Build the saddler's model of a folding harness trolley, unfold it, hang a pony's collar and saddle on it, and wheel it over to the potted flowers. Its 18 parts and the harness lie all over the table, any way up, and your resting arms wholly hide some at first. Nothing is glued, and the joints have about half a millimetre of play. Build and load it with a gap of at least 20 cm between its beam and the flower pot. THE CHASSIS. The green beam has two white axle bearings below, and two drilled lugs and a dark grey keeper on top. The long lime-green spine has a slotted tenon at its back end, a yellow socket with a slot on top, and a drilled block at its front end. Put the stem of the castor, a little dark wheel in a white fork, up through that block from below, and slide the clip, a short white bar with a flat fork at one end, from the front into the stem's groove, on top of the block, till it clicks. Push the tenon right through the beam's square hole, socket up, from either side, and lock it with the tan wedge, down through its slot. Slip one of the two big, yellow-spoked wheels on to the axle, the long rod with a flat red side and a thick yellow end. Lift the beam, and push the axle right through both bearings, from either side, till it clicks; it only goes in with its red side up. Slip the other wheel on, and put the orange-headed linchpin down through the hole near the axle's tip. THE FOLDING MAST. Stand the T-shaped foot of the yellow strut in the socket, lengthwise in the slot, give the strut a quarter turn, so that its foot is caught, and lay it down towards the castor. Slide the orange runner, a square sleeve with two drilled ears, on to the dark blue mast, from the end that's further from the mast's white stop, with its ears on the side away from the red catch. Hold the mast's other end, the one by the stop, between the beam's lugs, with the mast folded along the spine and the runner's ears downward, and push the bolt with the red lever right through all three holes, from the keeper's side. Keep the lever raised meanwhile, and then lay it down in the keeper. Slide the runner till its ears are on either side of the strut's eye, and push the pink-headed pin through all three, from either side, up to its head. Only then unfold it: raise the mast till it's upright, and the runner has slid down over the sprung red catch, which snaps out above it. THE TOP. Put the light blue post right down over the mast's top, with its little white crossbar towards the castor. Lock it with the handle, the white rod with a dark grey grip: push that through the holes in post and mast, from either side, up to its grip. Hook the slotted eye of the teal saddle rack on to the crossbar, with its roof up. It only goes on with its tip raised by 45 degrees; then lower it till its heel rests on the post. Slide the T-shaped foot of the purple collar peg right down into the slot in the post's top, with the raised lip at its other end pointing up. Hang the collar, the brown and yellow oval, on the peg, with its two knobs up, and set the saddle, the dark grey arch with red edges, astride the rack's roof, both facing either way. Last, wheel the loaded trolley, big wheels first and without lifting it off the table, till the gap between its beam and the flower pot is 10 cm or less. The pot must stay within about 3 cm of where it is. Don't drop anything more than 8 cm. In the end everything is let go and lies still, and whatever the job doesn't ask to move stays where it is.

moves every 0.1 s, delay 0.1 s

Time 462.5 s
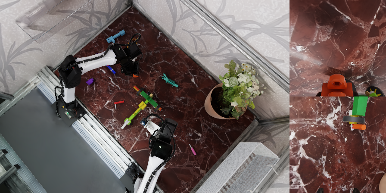C578 R523748257506593537560467573030 L488775337533592480594465495029

R533484473501518497500 L536477490511519482490
R528485477501516497500 L533478492510517483490
R527484479502517496500 L537479490511518482490
R526485480503518496500 L541480488511519481490
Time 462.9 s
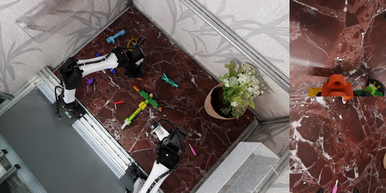C578 R532745249514593535571466562030 L495774333538590480588458478029

R522488483503518496500 L547481484512522479490
R517490488503517496500 L551483481513523478490
R509492494503512497500 L554486481513523478490
R506493497503508497500 L555491481513523479490
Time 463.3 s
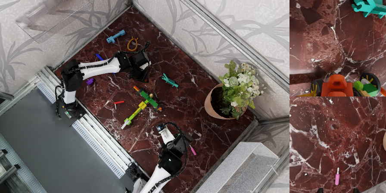C578 R538743244521592533579464550030 L504772326546586480576449459029

R504494499502505497500 L556493480513523479490
R504495499502504497500 L556493479513522478490
R504495500502503498500 L544490486511517481490
R504495499502503498500 L545489485511516481490
